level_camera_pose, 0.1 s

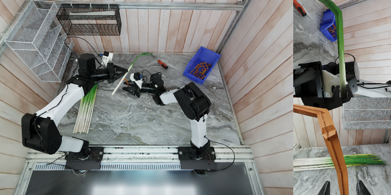R -116 726 476, -99 1 11, 12 2 99, 32. L -104 612 489, 89 25 37, 33 -93 -16, 9. Camera 895, 0 88 48, 100 -1 0
R471682369401501511512502599032 L474653372589525537533407484009

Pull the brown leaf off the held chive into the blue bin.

R471681369401501511511502599003 L474653372589525537533407484007
